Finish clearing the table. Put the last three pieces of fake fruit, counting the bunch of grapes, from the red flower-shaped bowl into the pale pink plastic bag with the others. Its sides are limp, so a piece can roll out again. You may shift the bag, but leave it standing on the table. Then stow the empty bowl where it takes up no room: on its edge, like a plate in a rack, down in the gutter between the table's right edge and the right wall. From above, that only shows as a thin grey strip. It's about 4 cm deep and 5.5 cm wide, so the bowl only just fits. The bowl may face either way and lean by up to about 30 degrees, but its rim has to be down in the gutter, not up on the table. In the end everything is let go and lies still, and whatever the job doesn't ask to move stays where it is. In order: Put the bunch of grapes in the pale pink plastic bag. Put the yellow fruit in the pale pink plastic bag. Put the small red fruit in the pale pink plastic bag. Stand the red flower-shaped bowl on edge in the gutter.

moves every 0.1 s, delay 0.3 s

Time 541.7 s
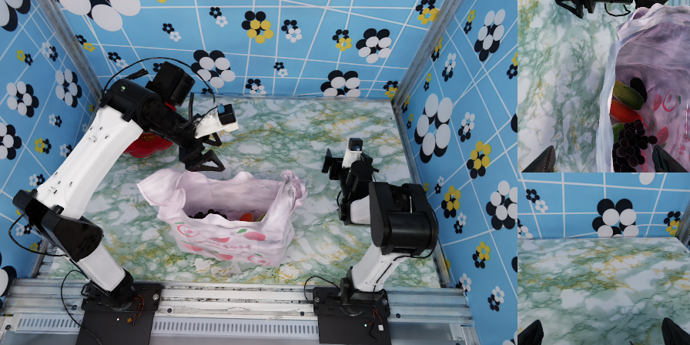C559 R569700393504524597600500495092 L478651355562578502515490402076

L479500527513506503500
L473504533513505504500
L478504529511504504500
L478506528511504505500
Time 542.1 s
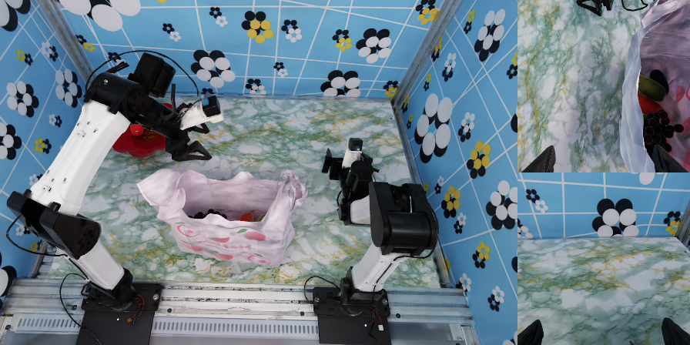C559 R569700393504524597600500495092 L470650363562578510514502401076

L477506529512504506500
L472508535512503508500
L477506531511503506500
L477507531511503507500
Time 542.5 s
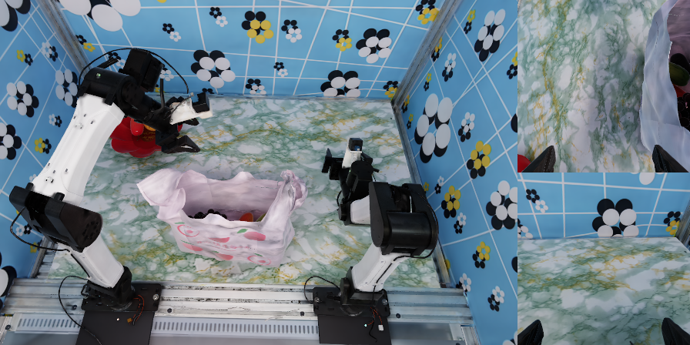C559 R569700393504524597600500495092 L462654371558580514512509401076

L476509531511504508500
L471511537512503509500
L477509533510503507500
L477510533510503507500
